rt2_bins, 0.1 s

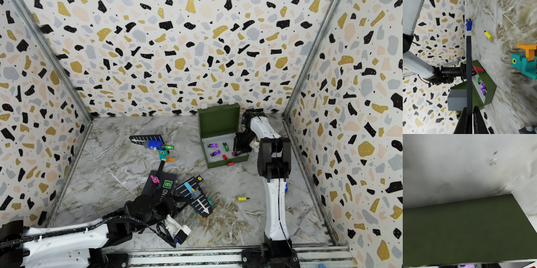R 471 -245 32, -2 31 -95, -100 -3 1, 25. L 166 -11 171, 46 -83 -32, -6 34 -94, 5. Camera -119 -55 884, 64 -2 -77, -3 -100 0

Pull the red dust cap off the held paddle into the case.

0 128 128 128 128 128 128 190 128 128 128 128 128 128 255
